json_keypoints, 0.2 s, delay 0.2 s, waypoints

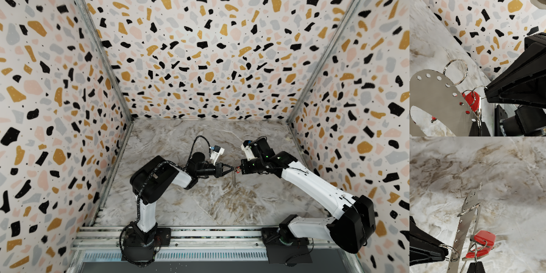R 265 -124 164, 40 33 -85, 25 -94 -25, 2. L 266 -76 147, 10 -99 -9, -62 -13 77, 2. Camera -144 77 874, 64 -3 -76, -1 -100 3
{"right": {"points": [217.2, -164.2, 266.1, 262.6, -114.0, 166.5, 267.9, -134.1, 161.1]}, "left": {"points": [254.5, 43.1, 157.7, 259.1, -77.3, 155.3, 273.0, -74.4, 138.0]}}

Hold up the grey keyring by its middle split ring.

{"right": {"points": [240.4, -160.0, 275.5, 265.3, -113.2, 167.3, 270.3, -131.9, 162.3]}, "left": {"points": [254.3, 42.9, 159.5, 259.8, -77.3, 154.3, 272.3, -74.4, 139.0]}}
